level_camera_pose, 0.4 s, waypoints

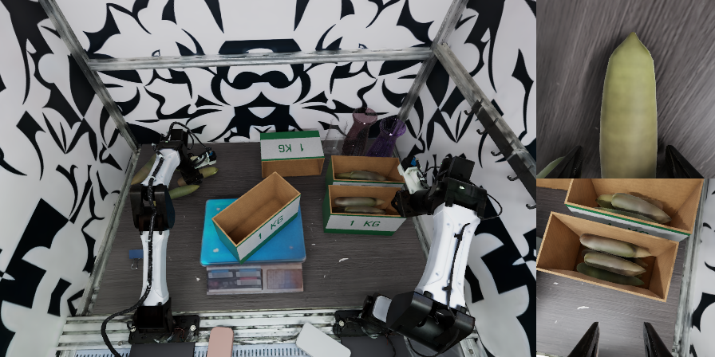R 365 688 394, -10 87 48, 98 0 19, 36. L -305 933 670, 13 96 26, 44 18 -88, 67. Camera 959, -1 82 57, 100 1 0
R591672348490587548598500519036 L424733418513596526544518412067

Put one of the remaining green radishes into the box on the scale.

L424733418513596526544517412068
